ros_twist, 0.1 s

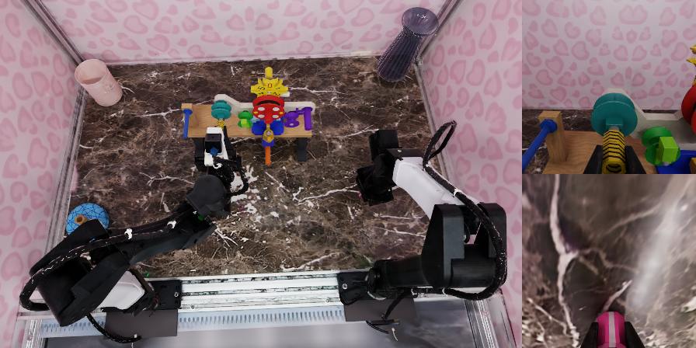R 248 -309 21, 1 0 -100, -97 -22 -1, 21. L 354 78 226, 100 -3 2, -3 -100 -1, 17. Camera 5 -2 879, 34 -1 -94, -4 -100 0

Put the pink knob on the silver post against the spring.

right_twist: {linear: {x: 0.000, y: 0.000, z: 0.000}, angular: {x: 0.00, y: 0.00, z: 0.00}}
right_gripper: {position: 0.008}
left_twist: {linear: {x: -0.004, y: -0.003, z: -0.003}, angular: {x: 0.00, y: 0.00, z: 0.00}}
left_gripper: {position: 0.000}
